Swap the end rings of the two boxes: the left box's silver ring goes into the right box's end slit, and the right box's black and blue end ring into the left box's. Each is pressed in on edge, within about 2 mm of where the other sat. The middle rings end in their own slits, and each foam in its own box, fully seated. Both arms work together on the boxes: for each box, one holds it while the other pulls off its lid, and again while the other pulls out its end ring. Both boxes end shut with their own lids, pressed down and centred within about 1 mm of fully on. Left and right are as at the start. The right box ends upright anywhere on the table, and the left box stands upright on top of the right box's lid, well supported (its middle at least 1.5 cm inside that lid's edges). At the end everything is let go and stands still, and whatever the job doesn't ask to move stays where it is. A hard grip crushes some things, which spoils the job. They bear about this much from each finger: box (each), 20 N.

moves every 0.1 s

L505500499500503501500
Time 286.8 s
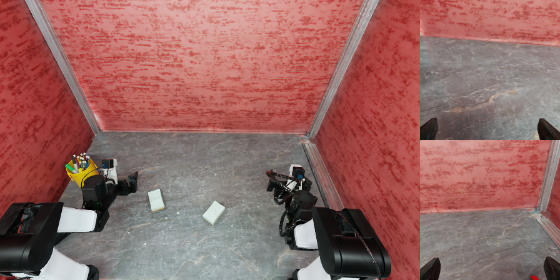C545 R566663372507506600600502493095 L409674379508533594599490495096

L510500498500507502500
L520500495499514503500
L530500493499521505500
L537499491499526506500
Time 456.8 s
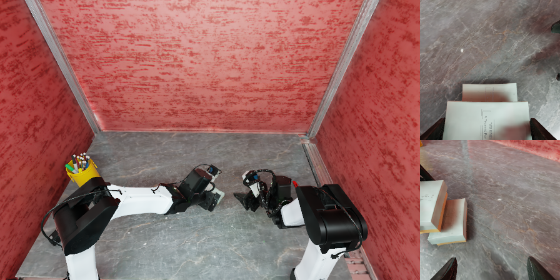C545 R525687369433541562568501573063 L495685365540571558581502441079

L502487502503499495500
L502487502502499495500
L502487501502499495500
L502487501502499495500
L502488501502499495500
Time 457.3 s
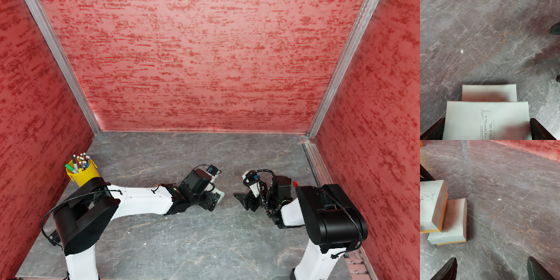C545 R525687369433541562568501573063 L495685365541571558581502441079

L502488501502499496500
L502487501502499497500
L502488501502499497500
L501492501
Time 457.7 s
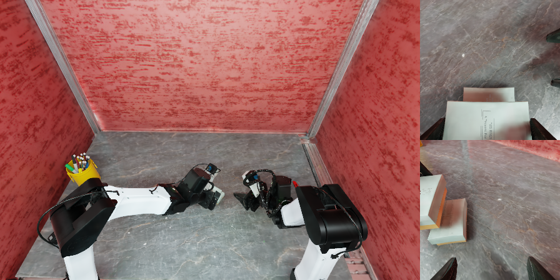C545 R525687369433541562568501573063 L496682365542568559581500442079

L501497500
L500502500
L499503499
L499503500
L499503500
L499502500
L499503500
L499502500
L499502500
L499502500
L499502499
L499502500
L499502500
L499502500
L502504503
L506505507
L509508512
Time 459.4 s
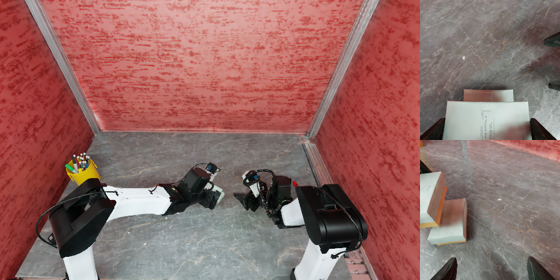C545 R525687369433541562568501573063 L496681365542568560582500442079

L512509515499499501500
L512505514
L510504511
L506505508
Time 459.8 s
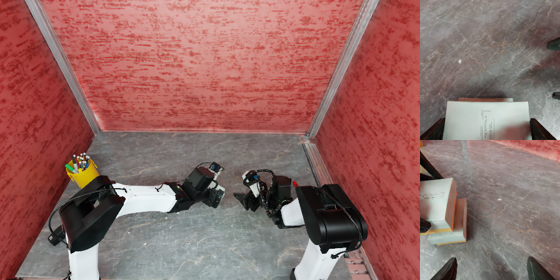C545 R525687369433541562568501573063 L499683368542568560582500442079

L504507507
L504508506
L504507506
L505507506
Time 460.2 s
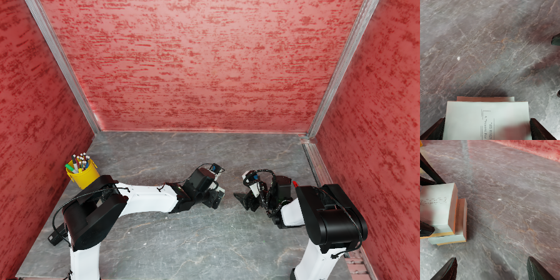C545 R525687369433541562568501573063 L499686368541569559582500442079

L505508506
L504509506
L503508505
L502507505
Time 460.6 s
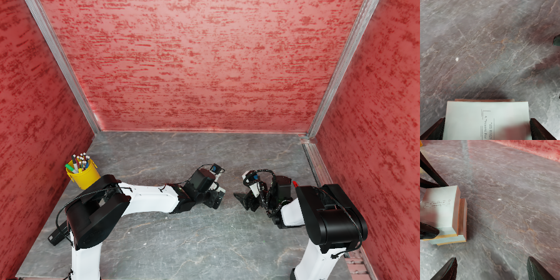C545 R525687369433541562568501573063 L500687368542569559582500442079

L502506504
L501506504
L501507503
L501507503500500500517
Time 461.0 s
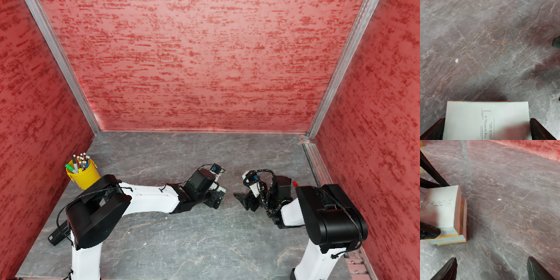C545 R525687369433541562568501573063 L500687369542568560582500442084

L501506502500500500517
L500503502500500500511
hold
hold
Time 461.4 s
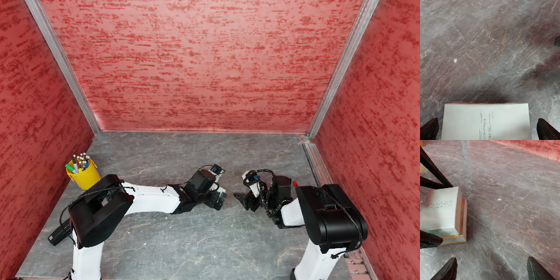C545 R525687369433541562568501573063 L500688369542568560582500442094

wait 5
L501492500501500498500
L502482501503500497500
L499467495504500495500
L495451490506500493500
L491449485506500493500
L490456482505500495500
L489473483502499497500
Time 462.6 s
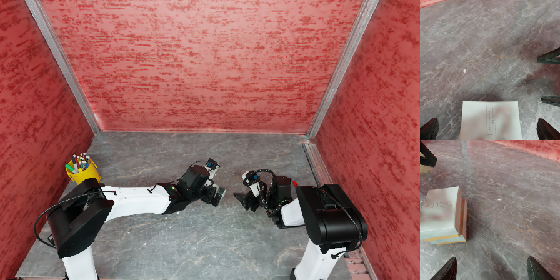C545 R525687369433541562568501573063 L498675367546561564582498443094

L491489484
L491494484
L492491485
L493486486
